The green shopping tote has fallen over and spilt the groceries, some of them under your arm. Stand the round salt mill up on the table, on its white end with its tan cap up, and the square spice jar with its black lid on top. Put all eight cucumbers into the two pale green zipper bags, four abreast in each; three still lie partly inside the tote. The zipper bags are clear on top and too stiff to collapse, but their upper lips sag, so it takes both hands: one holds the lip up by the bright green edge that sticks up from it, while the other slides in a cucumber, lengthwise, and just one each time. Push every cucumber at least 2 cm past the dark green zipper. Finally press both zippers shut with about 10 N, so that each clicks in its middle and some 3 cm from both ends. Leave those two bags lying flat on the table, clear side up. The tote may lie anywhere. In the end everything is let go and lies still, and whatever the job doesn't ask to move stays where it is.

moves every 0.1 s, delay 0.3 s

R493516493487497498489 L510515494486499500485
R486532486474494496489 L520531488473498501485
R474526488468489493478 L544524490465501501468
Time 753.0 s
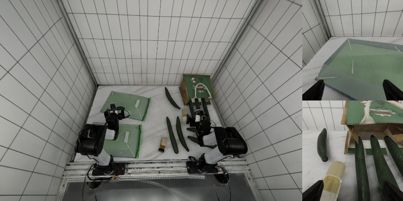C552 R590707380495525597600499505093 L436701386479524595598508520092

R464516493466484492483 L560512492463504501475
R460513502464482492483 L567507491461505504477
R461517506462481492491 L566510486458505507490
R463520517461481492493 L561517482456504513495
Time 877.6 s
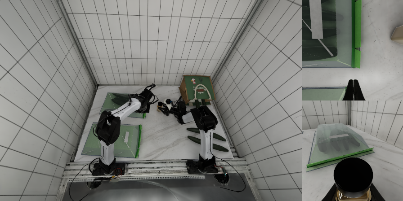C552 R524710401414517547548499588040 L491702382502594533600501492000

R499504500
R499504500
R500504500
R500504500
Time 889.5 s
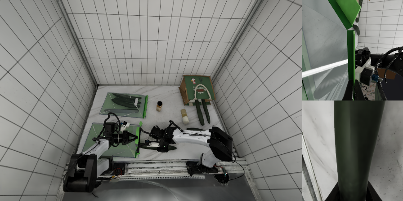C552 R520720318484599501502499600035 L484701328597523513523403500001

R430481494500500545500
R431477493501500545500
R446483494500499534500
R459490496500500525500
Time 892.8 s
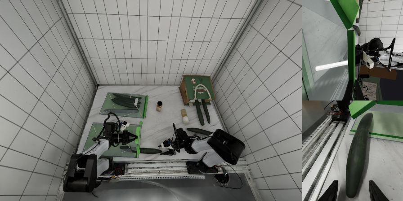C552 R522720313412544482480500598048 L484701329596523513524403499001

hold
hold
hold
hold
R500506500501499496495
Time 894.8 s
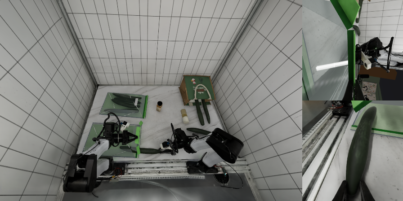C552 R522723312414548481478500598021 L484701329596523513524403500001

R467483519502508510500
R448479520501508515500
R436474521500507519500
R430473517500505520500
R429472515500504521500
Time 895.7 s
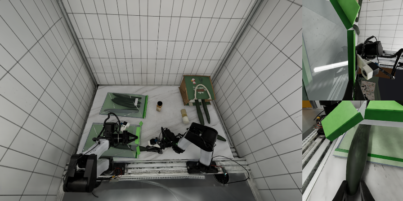C552 R496721316408536483483502599021 L484701328597522512523403501001

R448487505501499513500 L500502502
R461488502502498510500 L500501502
R481491499502497507500 L499501502
R491495498501497505500
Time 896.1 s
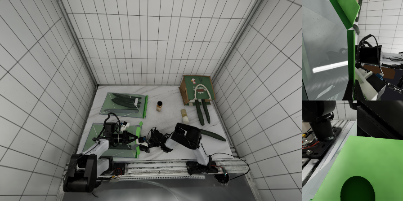C552 R475721318405526483483503599020 L484701328597522512522403501001

R497498496501498503500
R498498496500498503500
R498498496500498503500
R498498496500498503500
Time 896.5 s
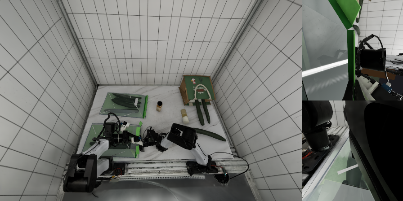C552 R468718319404521482482501598020 L484701328596523513523403501001

R498498496500498503514
R498498496501498503510
R499498496501498502505
R499497498
R499498498
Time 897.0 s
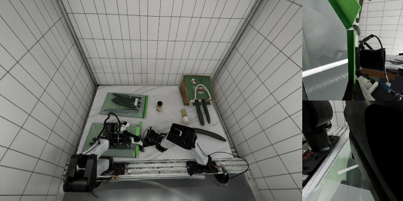C552 R468718318404519482482501598028 L484702328596523513524403500001

R499498498
R499498498
R499498498
R499498498
R499498498
R499498499
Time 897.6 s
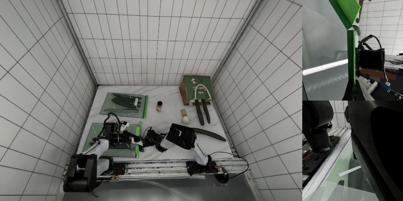C552 R468718318403519482482501598031 L484702329596524513524403500001

R499498499
R499498499
R499498499
R499498499
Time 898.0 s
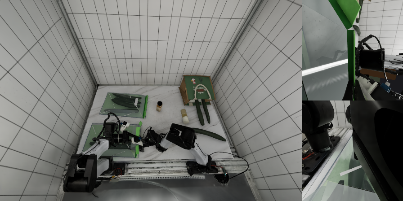C552 R468718318404519481481501598031 L484702329596523513524403500001

R499498499
R514493494501496503500
R529487490503494506500
R556492490502495502500
R575497498501500498500
R586499511501511488500
R587500520503521482500
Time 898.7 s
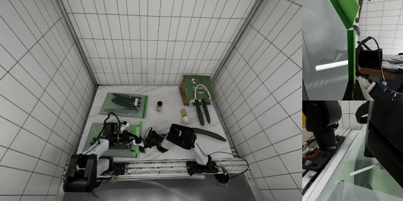C552 R474719313405517475474499597030 L484701329596523513523403500001

R584494527506526477507
R582496534507528473507
R579507547506527469518
R579524552502526464515
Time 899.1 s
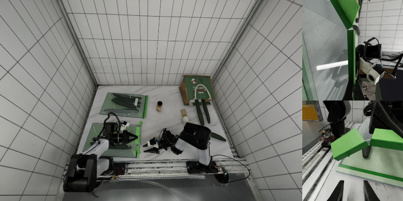C552 R497715315405525483482497598032 L484701329596523513523403500001

R583542549496525459519
R585543542493523459512
R590534531492520461512
R592527523491517463507
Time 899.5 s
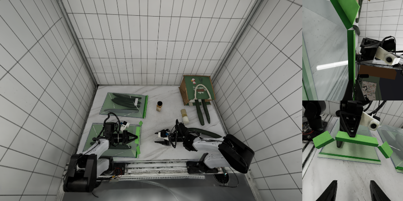C552 R515703331408538513505480598053 L484701329596523513523403500001

R595524512490515465505
R596522503488513466500
R596522492485511467500
R595519486483509469500
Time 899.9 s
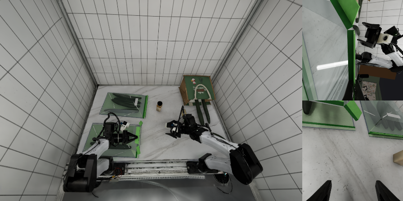C552 R541705350431564533520473594069 L484701329596523513523403500001

R594518478480507471500
R592519470476506473500
R589520459472504476500
R586519452469502479500
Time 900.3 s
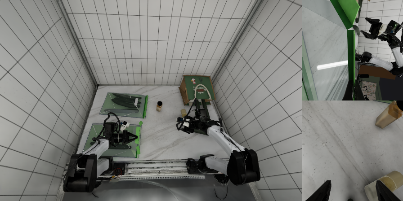C552 R564704356452579539525470592069 L484701329596523513523403500001

R584517448467503483500
R580515446466503486500
R560512455473505492500
R540509465479507497500
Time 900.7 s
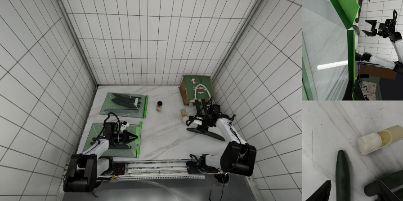C552 R593706356474592529526477594069 L484701329596523513523403500001

R518507469484506500500
R506506471486505502500
R500506470487504502500
R499506470487504503500
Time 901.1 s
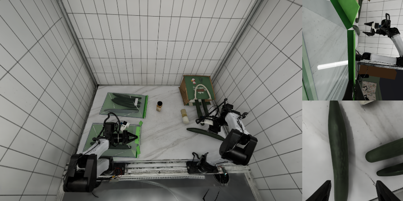C552 R613707353485597517529488595069 L484701329596523513523403500001

R499506471488504502500
R499506471488505502500
R498505474489504502500
R495505478490503503500
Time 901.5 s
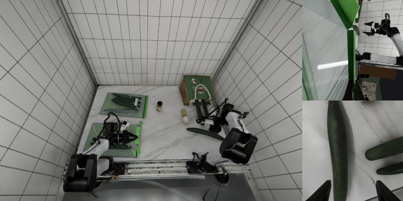C552 R614708352485598516529489595069 L484701329596523513523403499001

R494504483493502503500
R495504488495502503500
R496502493497501502500
R498500498
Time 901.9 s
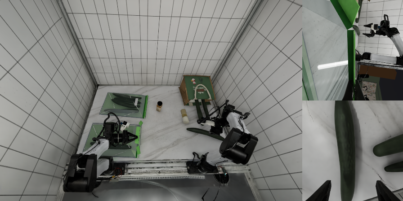C552 R615708348485598510531495595069 L484701329596523513523403499001

hold
hold
hold
hold
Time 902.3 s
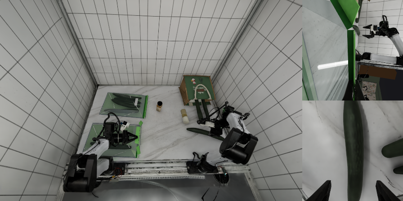C552 R613709345483598506532500595069 L484701329596523513523403499001

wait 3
R508513508504498498500
R515526514507496496500
R516536511505496496500
R515539508504497498500
R510528505502498499500
R506518502501499499500
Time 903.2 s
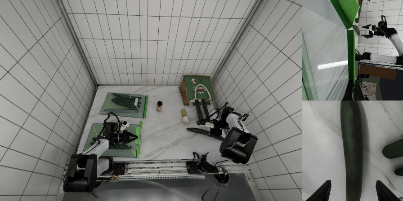C552 R615713346484598507532498595069 L484701329596523513523403499001

R503508502
R502505500500499500500
R502503500
R502502501
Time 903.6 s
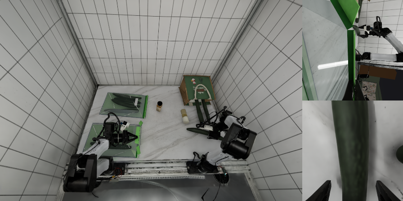C552 R616722345484598506532499595069 L484701329596523513523403499001

R502502501
R502502501
R502502501500499500460
R502501501501499500460
R502500502501499499460
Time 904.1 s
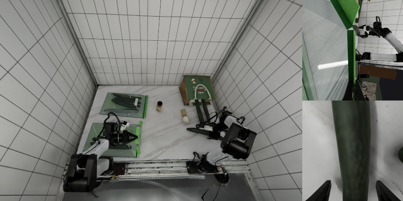C552 R616722345484598506532499595069 L484701329596523513523403499001

R501500501501499500475
R501500501501499500476
R501500501501499500476
hold
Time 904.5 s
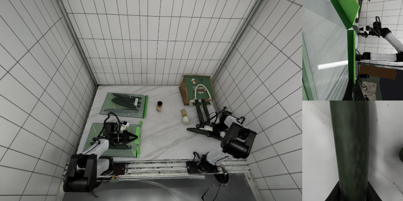C552 R617723345483598506532499595034 L484701329596523513523403499001

hold
hold
R496485495497502502490
R491470489494504504490
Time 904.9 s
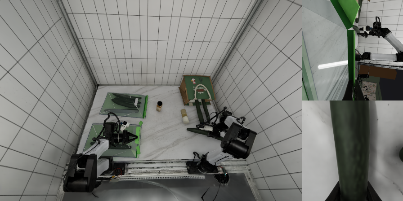C552 R617723345483598506531499595034 L484701329596523513523403499001

R474461491496504503490
R458458495499505500490
R437468498502503499490
R426482498503503500490
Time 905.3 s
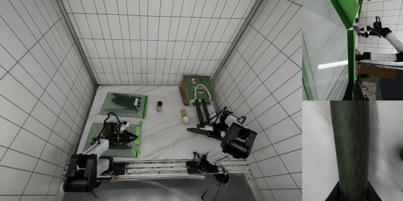C552 R616720344482598504531502595034 L484701329596523513523403499001

R422496491501503501490
R423500490500504501490
R424498495502504501490
R424496500504505501490
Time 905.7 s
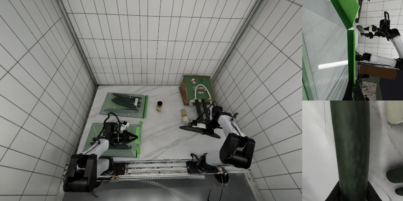C552 R597712344484598506525498597034 L484701329596523513523403499001

R423496501505504502490
R421497500505503502490
R420500502504501503490
R416500506505500504490
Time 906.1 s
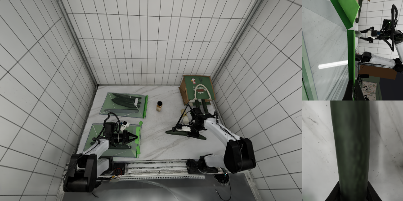C552 R571714340484599503515500599034 L484701329596523513523403499001

R435502508505500505490
R453506506503499504490
R475502507503502504490
R485497507503503503490
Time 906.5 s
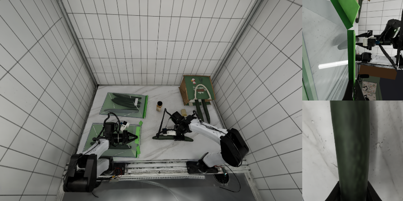C552 R547718335486599499505502600034 L484701329596523513523403499001

R487491507504502505490
R488490508504502505490
R489490507504502505490
R489490507504502504490
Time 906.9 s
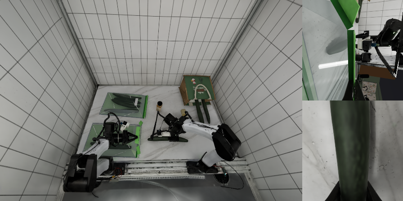C552 R541721334486599497504503600034 L484701329596523513523403499001

R490490506504502504490
R491491505503501504490
R495493504502501503490
R498494502
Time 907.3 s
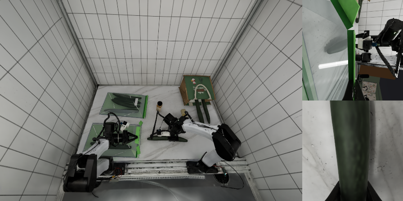C552 R540721335485599499505502600034 L484701329596523513523403499001

R499496501
R499497500
hold
hold
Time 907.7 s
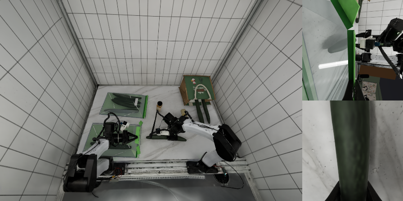C552 R539719336483599501506500600034 L484701329596523513523403499001

hold
R489501502500502500508
R477502504501504501500
R454503504500504504500
R438509503498503507500
